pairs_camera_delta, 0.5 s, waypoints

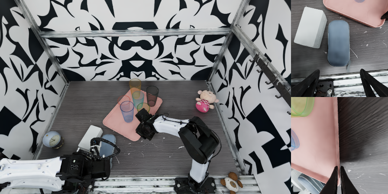R -23 228 913, -31 46 83, 81 58 -2, 4. L -228 313 742, 5 15 99, 100 7 -6, 89. Camera 883, 0 -62 -78

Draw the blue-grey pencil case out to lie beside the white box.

R: position x=-2 y=+5 z=+11 rotation rx=+1.7 ry=+0.8 rz=+0.1 grip=-4 | L: position x=-2 y=+0 z=+0 rotation rx=-0.1 ry=-0.4 rz=+0.2 grip=+1
